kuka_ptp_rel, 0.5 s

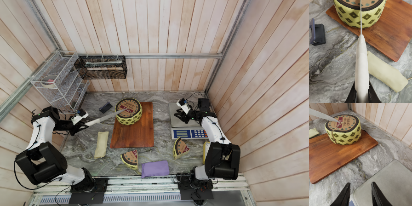R joints -8 83 60 -28 -50 -44, 367 -225 197, 50 71 -50, 82 -58 -1, 31. L joints 31 86 73 -70 40 80, 295 353 177, 39 -51 -77, -79 -62 1, 15. Camera -114 -66 890, 63 -2 -77, -2 -100 0

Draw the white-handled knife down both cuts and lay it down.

R: GRIP(29.9)
L: PTP_REL {A1 -0.02, A2 -0.09, A3 -0.80, A4 0.85, A5 -0.06, A6 -0.11}
L: GRIP(0.0)
